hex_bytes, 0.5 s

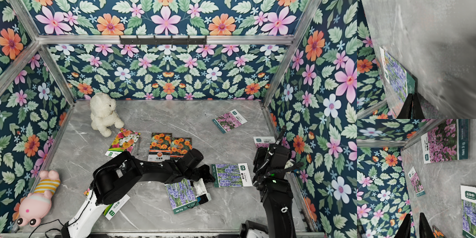R 331 711 414, 21 54 81, -14 84 -52, 14. L 152 871 365, 79 62 2, -62 79 -1, 3. Camera 885, 0 77 63, 100 0 0

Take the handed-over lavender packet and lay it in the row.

800800800800800800D767BF74A6A57BC78679DFFF
